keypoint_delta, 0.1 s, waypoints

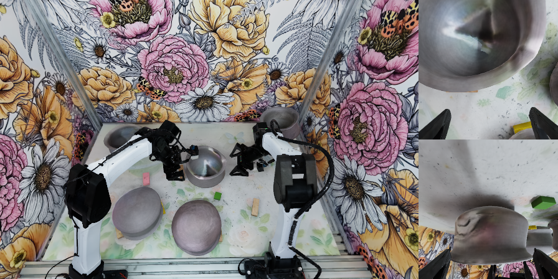R 106 754 521, -65 76 6, -8 1 -100, 93. L -117 735 482, 36 93 8, 23 0 -97, 93. Camera 862, 0 75 66, 100 0 0

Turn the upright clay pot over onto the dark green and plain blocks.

R501503500496498498496496498 L474491522578447511484526456
